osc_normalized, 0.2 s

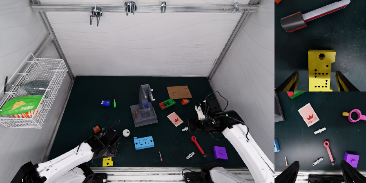R 215 -269 180, 34 0 -94, 1 -100 0, 80. L 140 222 33, 25 4 -97, 10 -100 -1, 75. Camera -121 56 877, 64 -1 -77, -1 -100 1

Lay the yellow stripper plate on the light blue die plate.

[0.000, 0.000, 0.000, 0.000, 0.000, 0.000, -0.72, 0.007, 0.004, -0.035, 0.001, 0.003, 0.001, -0.60]
